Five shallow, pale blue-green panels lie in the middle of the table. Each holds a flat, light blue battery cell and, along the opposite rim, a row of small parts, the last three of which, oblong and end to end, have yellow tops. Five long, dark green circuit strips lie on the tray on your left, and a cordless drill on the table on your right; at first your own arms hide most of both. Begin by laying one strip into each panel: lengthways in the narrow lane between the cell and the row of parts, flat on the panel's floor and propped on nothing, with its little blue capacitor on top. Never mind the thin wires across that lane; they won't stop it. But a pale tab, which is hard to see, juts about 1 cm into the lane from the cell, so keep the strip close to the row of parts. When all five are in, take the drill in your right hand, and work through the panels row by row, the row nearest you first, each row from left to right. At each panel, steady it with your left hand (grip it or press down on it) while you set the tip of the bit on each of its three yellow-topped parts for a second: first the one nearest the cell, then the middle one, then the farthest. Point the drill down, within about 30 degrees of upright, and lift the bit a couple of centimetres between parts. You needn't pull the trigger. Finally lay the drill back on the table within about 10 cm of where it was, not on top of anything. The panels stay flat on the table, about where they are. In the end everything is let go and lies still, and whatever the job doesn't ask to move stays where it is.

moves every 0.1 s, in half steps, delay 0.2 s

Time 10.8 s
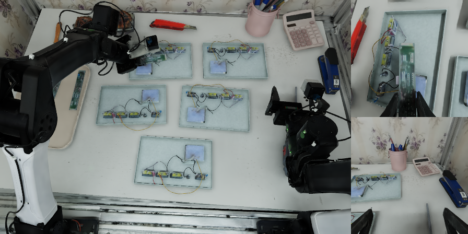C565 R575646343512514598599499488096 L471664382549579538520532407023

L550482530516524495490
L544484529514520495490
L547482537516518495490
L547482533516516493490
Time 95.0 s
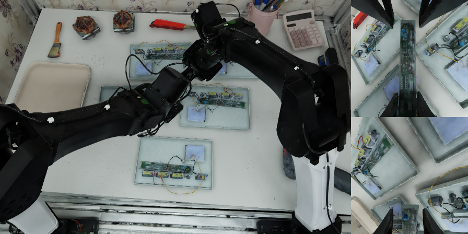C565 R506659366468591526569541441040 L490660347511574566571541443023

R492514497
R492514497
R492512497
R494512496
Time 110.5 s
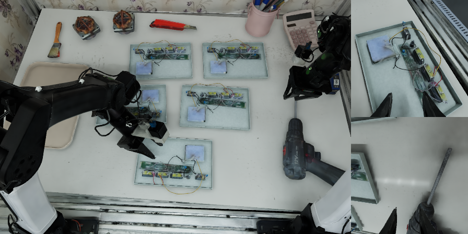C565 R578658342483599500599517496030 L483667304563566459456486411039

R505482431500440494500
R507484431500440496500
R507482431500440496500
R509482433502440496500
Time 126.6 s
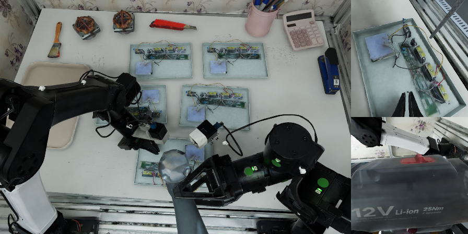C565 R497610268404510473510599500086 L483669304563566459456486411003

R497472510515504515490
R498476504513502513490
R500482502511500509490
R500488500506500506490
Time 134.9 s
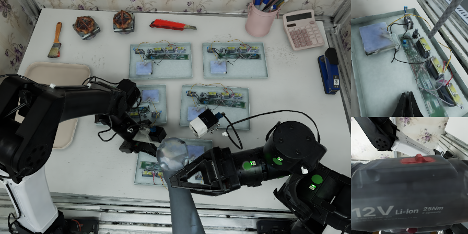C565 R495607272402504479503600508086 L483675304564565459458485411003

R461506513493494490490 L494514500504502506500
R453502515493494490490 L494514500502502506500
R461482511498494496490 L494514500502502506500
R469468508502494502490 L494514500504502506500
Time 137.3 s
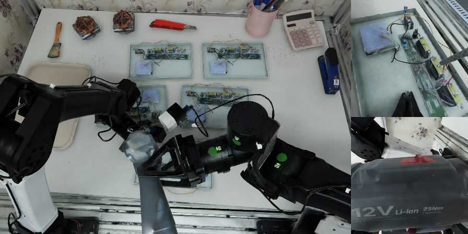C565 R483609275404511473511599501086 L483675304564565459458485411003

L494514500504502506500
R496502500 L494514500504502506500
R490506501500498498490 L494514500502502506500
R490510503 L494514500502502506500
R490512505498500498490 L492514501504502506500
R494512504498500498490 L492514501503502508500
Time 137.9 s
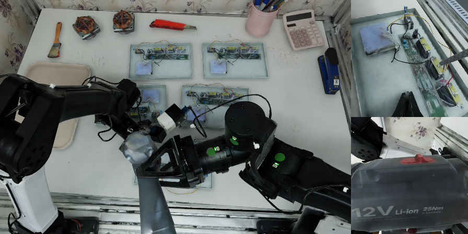C565 R482610275405512472512599501086 L483675304564565459458485411003

R496512504496500496490 L492514501503502508500
R496512504 L494514500502502506500
R496512504498500498490 L494514500502502506500
R496512504498500498490 L494514500502502506500
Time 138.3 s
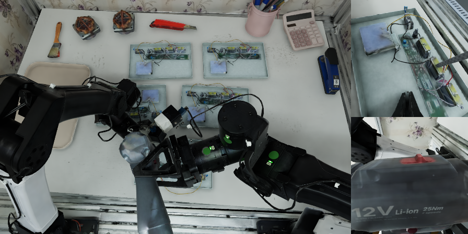C565 R481613276405514471514599499086 L483675304564565459458485411003

R496510504498500498490 L492514501503502508500
R500500500500500500490 L492514501503502508500
R500500500 L492514501503502508500
L494514500502502506500
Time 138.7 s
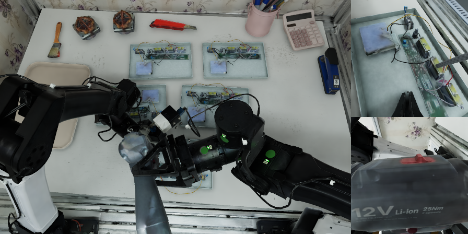C565 R480614276405514471515599498086 L483675304564565459458485411003

L494514500502502506500
R500502500 L494514500502502506500
R500506500 L492514501503502508500
R500504500 L492514501503502508500
R500504500 L492514501503502508500
R500504500 L494514500502502506500
R500504500 L494514500504502506500
R500506500 L494514500503502508500
R500504500 L492514501503502508500
R500504500 L494514500504502506500
R500504500 L492514501504502506500
R500504500 L492514501504502506500
R502504500 L494514500502502506500
R513470489505500508490 L494514500503502508500
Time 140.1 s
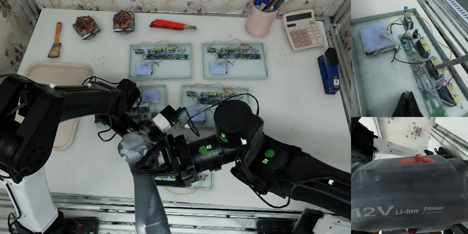C565 R480614277405514471515599499086 L483675304564565459458485411003

R526436478513500517490 L494514500503502508500
R526438478513500517490 L492514501502502506500
R523448482511500513490 L494514500504502506500
R513474489504500506490 L494514500502502506500
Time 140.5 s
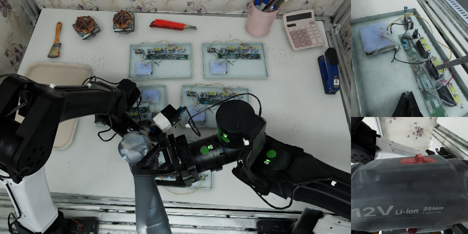C565 R481611276405512471512599501086 L483675304564565459458485411003

R506494498 L492514501503502508500
R488500503498500498490 L492514501503502508500
R474504504496498496490 L494514500503502508500
R462506507496496494490 L494514500502502506500
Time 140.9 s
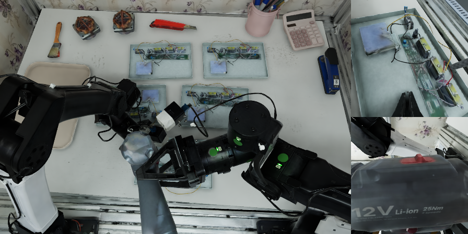C565 R482606274405509471508600504086 L483675304564565459458485411003

R463498511498496496490 L492514501502502506500
R469486512 L494514500502502506500
R475478510502500502490 L492514501503502508500
R478480506502498502490 L492514501503502508500
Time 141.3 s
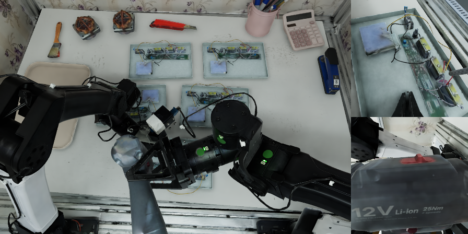C565 R478610274406512468513599501086 L483675304564565459458485411003

R477484508 L492514501503502508500
R478488508500500500490 L494514500502502506500
R478490508 L492514501503502508500
R482488505 L494514500503502508500
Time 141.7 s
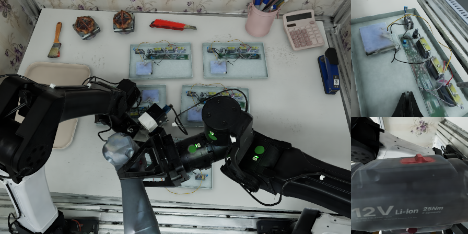C565 R475610275407512466513599501086 L483675304564565459458485411003

R486484507 L494514500503502508500
R493482509 L494514500504502506500
R493480509 L494514500504502506500
R495480508 L494514500502502506500
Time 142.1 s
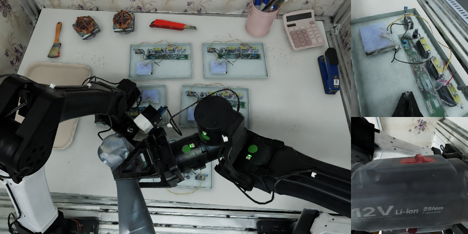C565 R473611274407513465514599501086 L483675304564565459458485411003

R495480508 L492514501502502506500
R494482506 L492514501505502508500
R496490504 L492514501503502508500
L492514501503502508500
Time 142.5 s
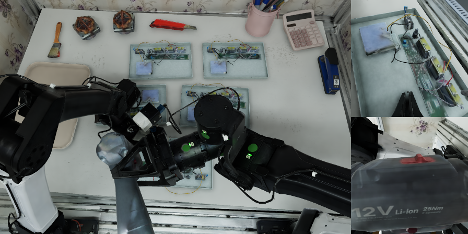C565 R472609275407512466513599502086 L483675304564565459458485411003

L494514500502502506500
L492514501502502506500
L494514500502502506500
R498508500498498496490 L492514501503502508500
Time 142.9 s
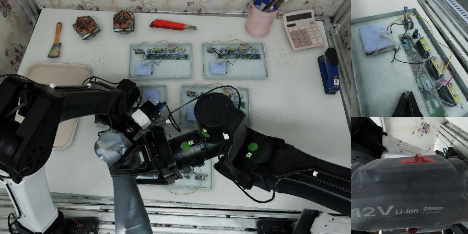C565 R472608276407512467512599502086 L483675304564565459458485411003

R498514500 L492514501503502508500
R496518500496498494490 L494514500503502508500
R496518500496500494490 L494514500503502508500
R498518500496500494490 L494514500502502506500
R496520500496500494490 L492514501504502506500
R496520500496498494490 L492514501504502506500
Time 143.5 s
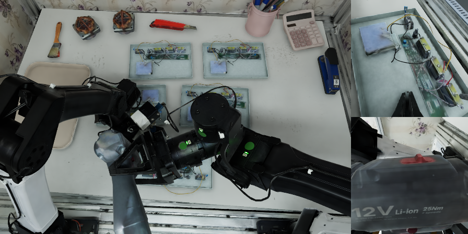C565 R471610276407513467514599500086 L483675304564565459458485411003

R496522500496498494490 L492514501503502508500
R498518498498498494490 L492514501503502508500
R500514498 L494514500503502508500
R500516498498498496490 L492514501503502508500
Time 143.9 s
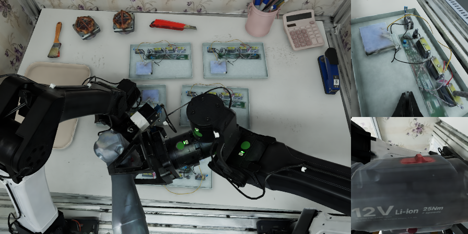C565 R470613277407515467516599499086 L483675304564565459458485411003

R498520498498498494490 L492514501505502508500
R500500500500500500490 L494514500502502506500
L492514501502502506500
L492514501502502506500
L492514501503502508500
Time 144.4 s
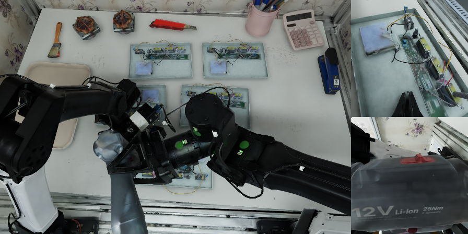C565 R470613277407515467517599499086 L483675304564565459458485411003

L492514501503502508500
R500502498 L492514501503502508500
R500504498 L494514500503502508500
R500504500 L494514500503502508500
R500504500 L492514501502502506500
R500504498 L492514501503502508500
R500504498 L492514501503502508500
R500504498 L492514501503502508500
R500504500 L492514501502502506500
R500504500 L494514500502502506500
R500504498 L494514500503502508500
R500504498 L492514501503502508500
R500504498 L492514501503502508500
R515462489507498510490 L492468501502502506500
R530420478513498519490 L492420501502502506500
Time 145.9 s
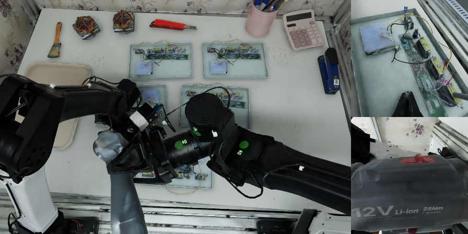C565 R470613277407515467516599499086 L483675304564565459458485411003

R530422478513498519490 L494422500502502506500
R529430480511498517490 L498428500
R519456487507498512490 L502450494
R510480493504500506490 L501466492
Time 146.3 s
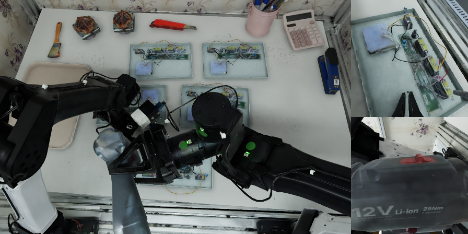C565 R472607276406512467512599502086 L481671305560569460457485411003

R508486497 L506468496
R508486497 L506466498500498494500
R508486497 L508448499502498494500
R506488498 L508434503504498494500
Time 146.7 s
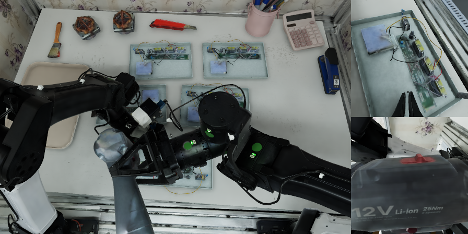C565 R473605275406510466509600503086 L481669304558570458458483411003

R506492500 L497422512502494496500
L483418519500492498500
R500506502 L479432518498490498500
R499498508500504500490 L464454529498490500500
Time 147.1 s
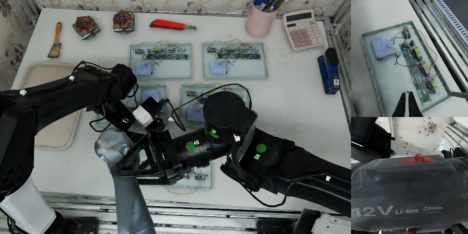C565 R474602274406508466507600505086 L481660306560570462458487410003

R499486514500504502490 L450476536498492502500
R499482516500504504490 L449488542498494502500
R489478539498508504490 L445502548500496504500
R478474562494512504490 L445516548498496504500
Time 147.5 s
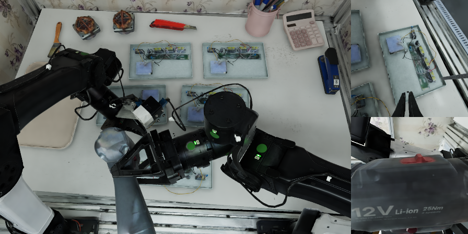C565 R474602274406508467507600505086 L475651313563570468465489407003

R471472572494512506490 L449522544496498504500
R464472585494512506490 L450526550498496504500
R464476587494512506490 L450530554500496504500
R468476579494512506490 L455532549500496504500
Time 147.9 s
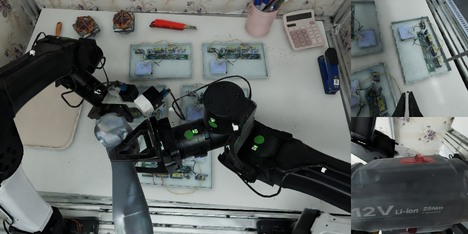C565 R472601281404507471507600502086 L466651322564572472471489405003

R472474580497512508490 L456538553500496504500
R472472582497512510490 L458544557500494506500
R474472580497510510490 L464544555498496504500
R478474586497510512490 L462550557498494504500
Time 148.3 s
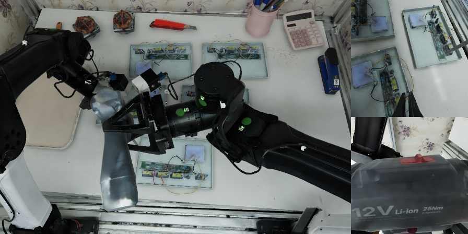C565 R468601293403507478507600497086 L458654331564573477476491403003

R480474588497510512490 L462554559500494504500
R482476582499510510490 L466552553500494504500
R484480583499510510490 L468556556500496504500
R486482579499510510490 L470556558500496504500
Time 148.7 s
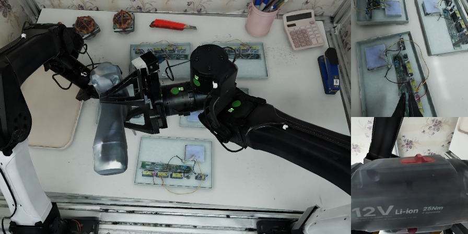C565 R465600305401504484505600493086 L452659341564575481481491402003

R487486575499508510490 L472556556500496504500
R490488559501506508490 L479548536
R492490551500506506490 L489534515
R491488543500504506490 L496524504
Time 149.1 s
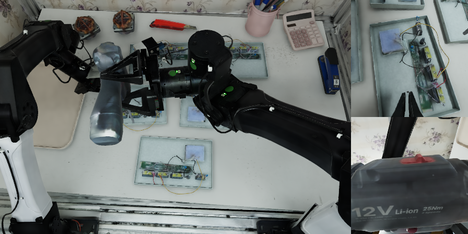C565 R464601316401502489503599490086 L447665350563576484485492401003

R491488543501504508490 L500520500
R493490541503504508490 L500520500
R495492538502504506490 L500520500
R495490536502504506490 L500520500
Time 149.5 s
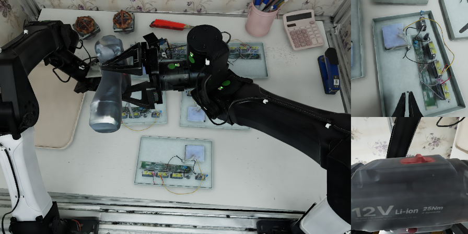C565 R463602321400501491502599488086 L446666352563576484485492401003

R493486535502504506490 L500518500
R493486535502504506490 L500514502
R495488534502504506490 L502506502
R496488528502504506490
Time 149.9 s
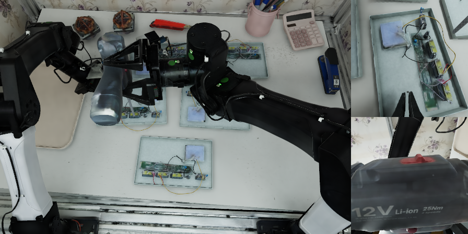C565 R463603324400501493502599486086 L446668351563576483485491402003

R496488524504502506490
R495486520504502506490
R495486516504502506490
R495484516504502506490
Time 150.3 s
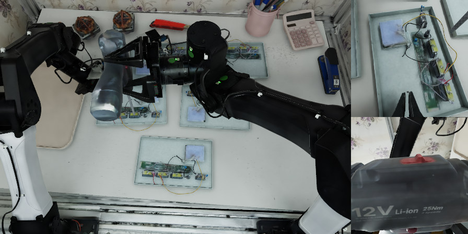C565 R463604326400501493502599485086 L446669352563576483485491402003

R495486516504502506490
R495486516504502506490
R499490512
R500496506
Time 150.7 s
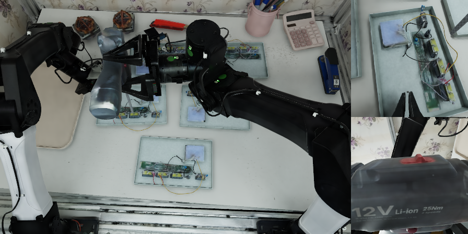C565 R463603327400500493500599487086 L446669352563576483485491402003

hold
hold
hold
hold
